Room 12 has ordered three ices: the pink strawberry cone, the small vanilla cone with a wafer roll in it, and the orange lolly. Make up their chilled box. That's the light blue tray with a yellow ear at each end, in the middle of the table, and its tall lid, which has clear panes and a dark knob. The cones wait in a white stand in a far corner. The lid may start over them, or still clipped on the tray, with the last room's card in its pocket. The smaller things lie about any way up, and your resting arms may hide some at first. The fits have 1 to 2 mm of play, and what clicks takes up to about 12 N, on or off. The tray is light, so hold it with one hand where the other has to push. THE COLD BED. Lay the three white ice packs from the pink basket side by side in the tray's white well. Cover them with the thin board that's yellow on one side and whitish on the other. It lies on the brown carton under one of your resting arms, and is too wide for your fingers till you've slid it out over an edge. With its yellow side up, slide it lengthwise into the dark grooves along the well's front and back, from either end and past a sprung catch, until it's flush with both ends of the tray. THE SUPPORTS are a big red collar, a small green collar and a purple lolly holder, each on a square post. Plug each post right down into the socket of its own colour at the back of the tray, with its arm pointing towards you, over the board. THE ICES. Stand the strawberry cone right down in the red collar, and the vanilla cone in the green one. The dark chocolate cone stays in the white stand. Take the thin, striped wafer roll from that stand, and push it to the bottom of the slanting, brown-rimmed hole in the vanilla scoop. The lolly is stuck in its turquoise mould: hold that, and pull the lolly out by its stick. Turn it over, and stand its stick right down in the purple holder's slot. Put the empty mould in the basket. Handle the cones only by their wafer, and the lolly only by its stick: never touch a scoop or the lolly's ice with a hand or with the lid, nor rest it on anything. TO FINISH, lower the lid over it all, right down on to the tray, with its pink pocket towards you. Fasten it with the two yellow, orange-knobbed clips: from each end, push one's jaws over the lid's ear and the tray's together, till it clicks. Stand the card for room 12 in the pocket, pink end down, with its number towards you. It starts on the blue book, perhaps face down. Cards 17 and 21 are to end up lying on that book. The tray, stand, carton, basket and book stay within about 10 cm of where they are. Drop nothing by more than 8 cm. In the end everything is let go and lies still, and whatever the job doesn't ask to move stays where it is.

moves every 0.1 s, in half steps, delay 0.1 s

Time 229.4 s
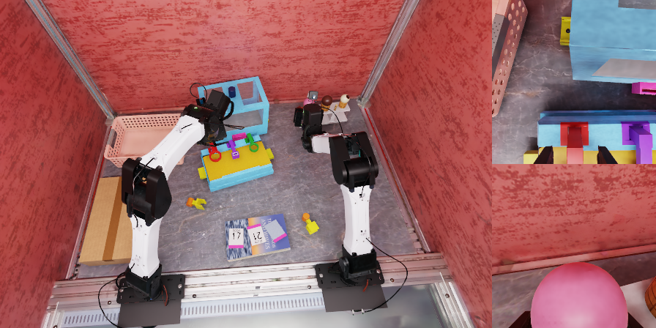C558 R557702444511531594599500488056 L461688397486587547595499530029

R501502498500500500490
R501500498500500500490
R501500498500500500490
R501500498500500500490
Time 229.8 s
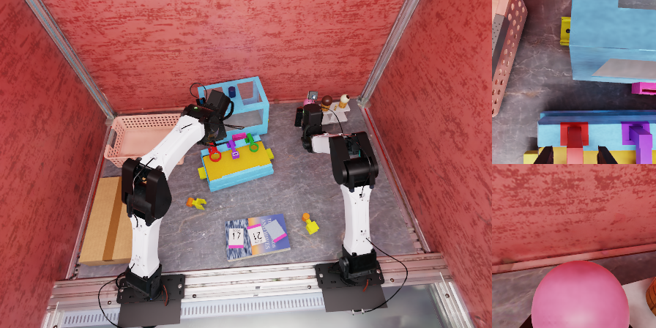C558 R557702444511531594599500489042 L461688397486587547595499530029

R501500498500500500490
R500500500502500501490
R500500500500500500495
R498500499500500500495
